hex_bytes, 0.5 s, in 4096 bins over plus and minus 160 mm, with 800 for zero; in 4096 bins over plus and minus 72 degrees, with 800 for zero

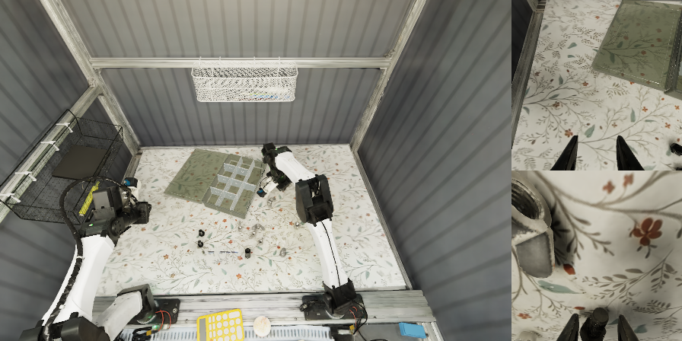R 111 855 606, 19 97 13, -60 0 80, 35. L -400 705 411, -1 72 70, 100 0 2, 36. Camera 874, 0 77 63, 100 1 0

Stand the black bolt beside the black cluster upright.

7FD7FF808800800800FFF8008008008008008009EC
